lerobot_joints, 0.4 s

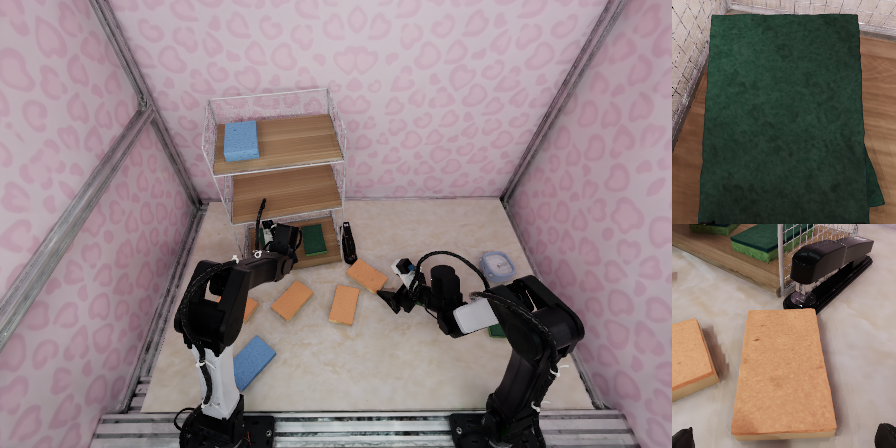R joints 18 106 31 48 -28 -13, 365 -97 54, 59 70 -41, 76 -65 -1, 87. L joints -16 112 65 -4 -26 -29, 474 247 52, 65 27 -71, 38 -92 0, 55. Camera -113 57 894, 64 0 -77, -1 -100 -1
{"right_j1.pos": 18.4, "right_j2.pos": 105.8, "right_j3.pos": 30.9, "right_j4.pos": 48.4, "right_j5.pos": -28.1, "right_j6.pos": -13.3, "right_grip.pos": 94, "left_j1.pos": -15.9, "left_j2.pos": 111.9, "left_j3.pos": 65.0, "left_j4.pos": -4.0, "left_j5.pos": -25.8, "left_j6.pos": -28.7, "left_grip.pos": 60}

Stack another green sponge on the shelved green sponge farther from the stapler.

{"right_j1.pos": 18.5, "right_j2.pos": 105.5, "right_j3.pos": 30.9, "right_j4.pos": 48.0, "right_j5.pos": -28.0, "right_j6.pos": -13.3, "right_grip.pos": 95, "left_j1.pos": -16.0, "left_j2.pos": 112.0, "left_j3.pos": 65.4, "left_j4.pos": -4.8, "left_j5.pos": -25.8, "left_j6.pos": -28.9, "left_grip.pos": 86}
